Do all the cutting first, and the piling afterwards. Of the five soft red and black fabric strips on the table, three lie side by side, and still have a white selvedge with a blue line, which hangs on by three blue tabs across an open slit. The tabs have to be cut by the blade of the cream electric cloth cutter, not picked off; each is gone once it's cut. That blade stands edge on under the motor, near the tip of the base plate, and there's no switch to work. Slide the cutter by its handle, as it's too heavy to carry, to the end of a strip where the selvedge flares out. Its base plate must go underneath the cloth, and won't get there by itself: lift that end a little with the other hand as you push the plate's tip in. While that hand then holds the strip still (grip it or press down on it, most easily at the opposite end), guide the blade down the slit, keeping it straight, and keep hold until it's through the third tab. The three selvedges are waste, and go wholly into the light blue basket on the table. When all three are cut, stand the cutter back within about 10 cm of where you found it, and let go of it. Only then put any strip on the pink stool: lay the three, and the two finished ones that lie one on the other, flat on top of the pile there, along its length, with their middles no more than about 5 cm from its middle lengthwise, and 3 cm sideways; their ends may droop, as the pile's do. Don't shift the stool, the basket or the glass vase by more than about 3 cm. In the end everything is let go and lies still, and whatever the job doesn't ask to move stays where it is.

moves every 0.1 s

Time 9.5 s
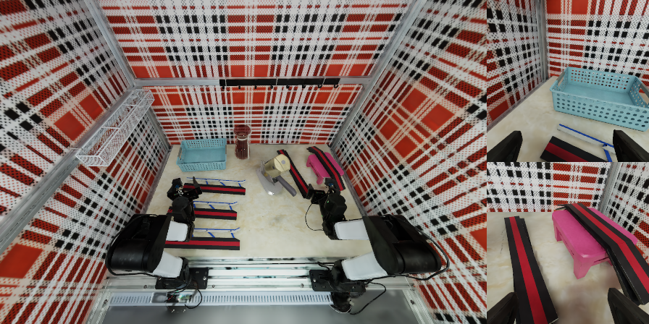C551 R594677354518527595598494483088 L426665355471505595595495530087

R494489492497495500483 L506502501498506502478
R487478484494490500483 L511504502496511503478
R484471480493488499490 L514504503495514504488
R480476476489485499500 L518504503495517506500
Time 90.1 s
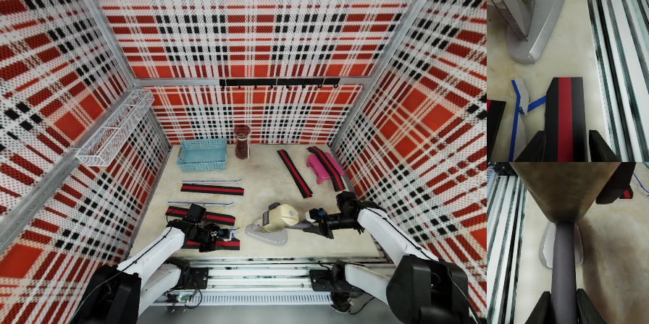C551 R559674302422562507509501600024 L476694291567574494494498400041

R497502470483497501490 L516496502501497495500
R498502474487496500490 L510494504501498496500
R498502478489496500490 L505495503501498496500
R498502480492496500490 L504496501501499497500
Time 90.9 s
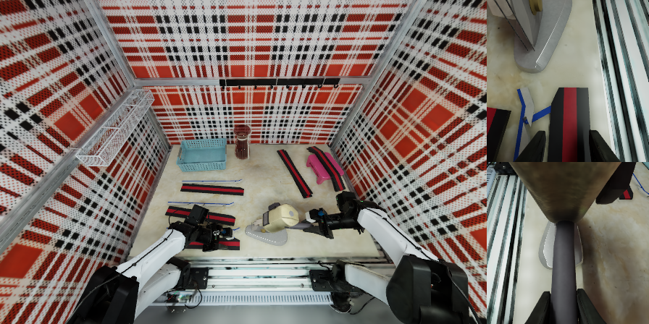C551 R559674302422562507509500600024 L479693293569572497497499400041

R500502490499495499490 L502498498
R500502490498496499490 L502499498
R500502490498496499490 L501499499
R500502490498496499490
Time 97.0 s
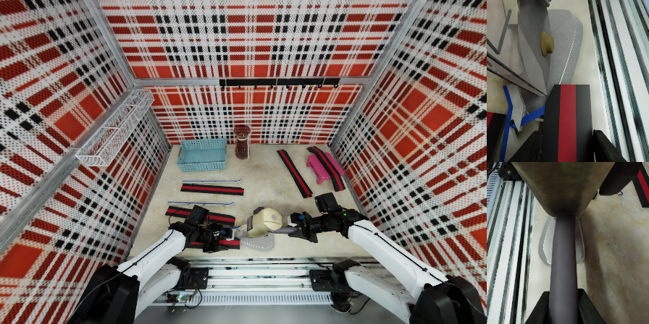C551 R543676298424565501506505600024 L480693292571571496496499400049

R494490508506498506490 L499506497
R496492507505498505490 L499504498
R497494506505498504490 L500502499
R497494506504498504490
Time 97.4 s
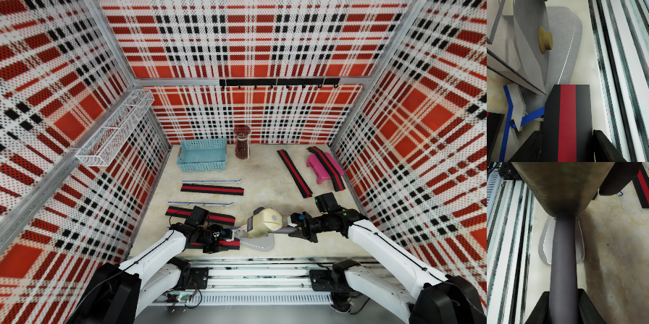C551 R543676298424565501505504600024 L480694291571571496496499400049

R497494506504498504490
R496494507504499504490
R496493507504499504490
R496493507503500504490
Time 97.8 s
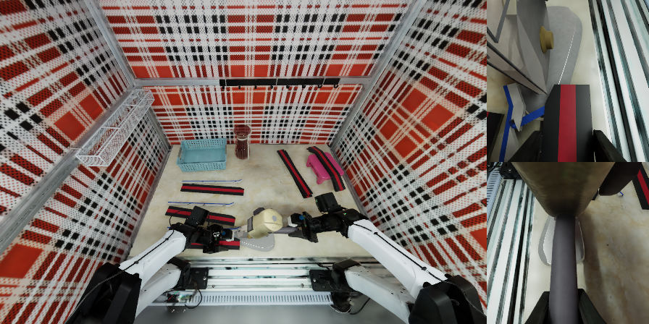C551 R543677298424565501504503600024 L479694292571571496496499400049

R496493507503500504490
R496493506503500504490
R496494505503500503490
R496494505503500503490
R496494505503500503490
R496494505503500503490
R497494505503500503490
R497494505503500503490 L500500499500500500514
R496494505503500503490 L500500499500500500514
R497494505503500503490 L500500500500500500510
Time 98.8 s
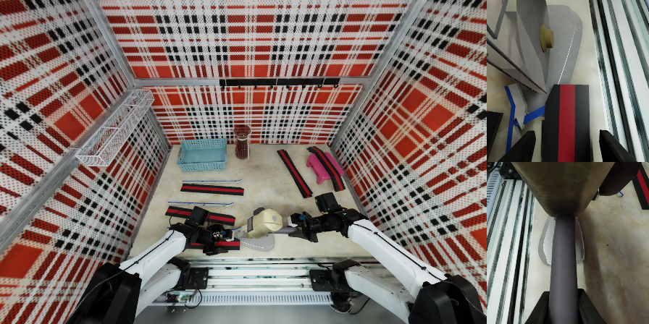C551 R543677298424565501504503600024 L479695291570571496496498400061

R497494505503500503490
R497494505503500503490
R497494505503500503490
R497494504503500503490 L491491501
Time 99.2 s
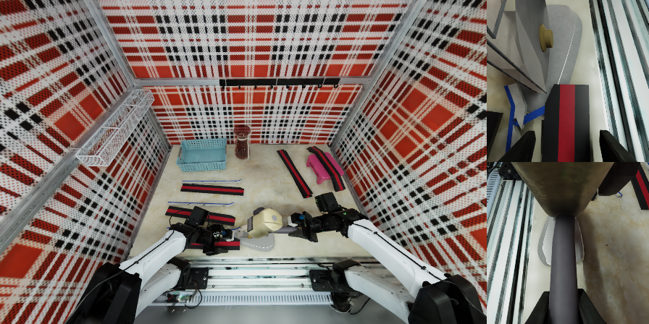C551 R543677298424565502505503600024 L479695291570571496496498400061

R497495504502499503490 L483482501501499501500
R497495503502499502490 L472479508500494503500
R497495503502499502490 L467480512499491504500
R497495503502499502490 L473488506496493504500
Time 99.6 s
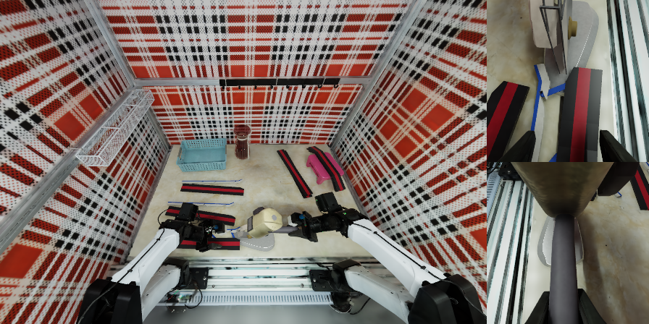C551 R543676298424564502505503600024 L470690296568573505509499400061

R497495503502499502490 L471494505494492505500
R497495503502499502490 L468497508494490507500
R497495503502499502490 L472497509495490506500
R497495503502499502490 L470497509496489507500
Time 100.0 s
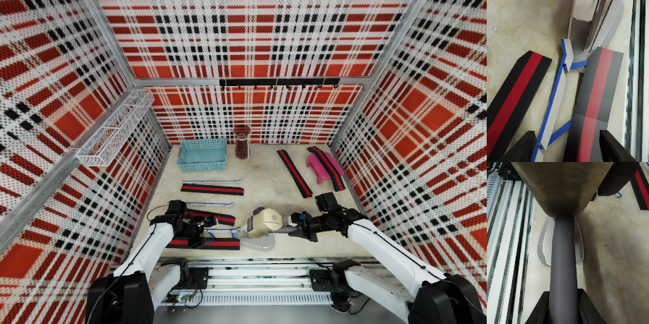C551 R543676298424564502505503600024 L461689300563577510522495403061

R497495503502499502490 L466498509495487508500
R497495503502499502490 L472498507496489507500
R497495503502499502490 L470498505495488507500
R497495503502499502490 L466499502495487508500
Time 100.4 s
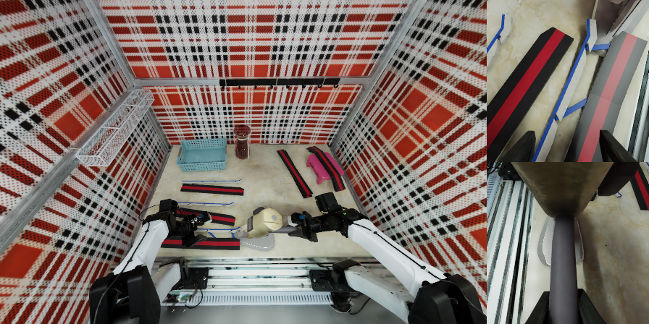C551 R543676298424564502505503600024 L452689303556581516537493408061

R497495502502499502490 L458500500493482509500
R497495503502499502490 L455501498493481510500
R497495503502499502490 L456502492493481510500
R497495502502499502490 L455503487492481510500
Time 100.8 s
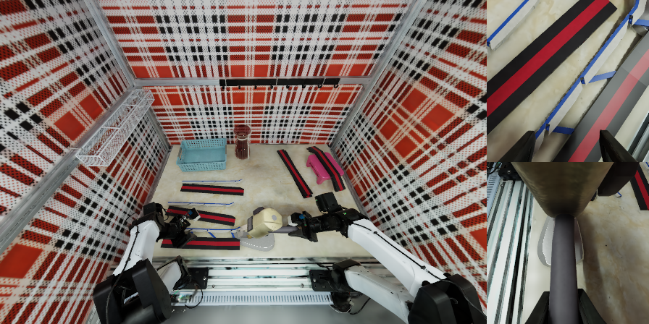C551 R543676298423564502505503600024 L437691303543587524560492420061

R497495502502499502490 L455503485492481511500
R497495502502499502490 L455503484493482511500
R497495502502499502490 L469500488495489508500
R497495502502499502490 L471499489495490508500
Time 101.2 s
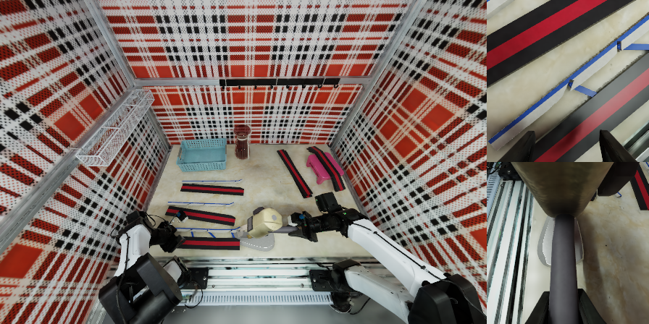C551 R543676298423564502505503600024 L425693299530592526576493435061

R497495502502499502490 L472499491495490507500
R497495502502499502490 L471499491496489507500
R497495502502499502490 L478499494497492505500
R497495502502499502490 L481499496497494505500
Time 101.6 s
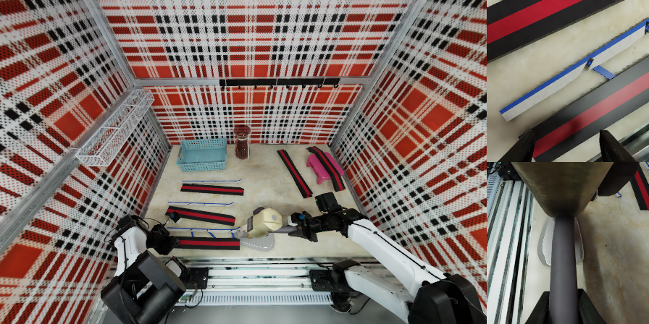C551 R543676298423564502505503600024 L418693296523594525582495444061

R497495502502499502490 L482498497498495505500
R497495502502499502490 L481498497498494505500
R497495502502499502490 L482497498498494505500
R497495502502499502490 L484497498498495504500
